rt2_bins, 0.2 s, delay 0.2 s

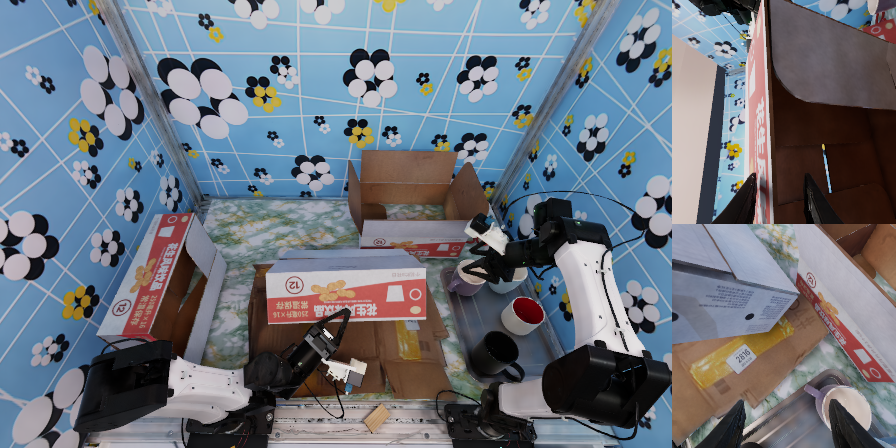R 295 -261 263, 34 58 -74, 86 -51 -1, 59. L 155 45 253, 70 -67 25, 37 4 -93, 33. Camera -124 62 886, 64 1 -76, 2 -100 1

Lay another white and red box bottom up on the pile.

0 128 128 128 128 128 128 91 117 128 112 129 151 133 60
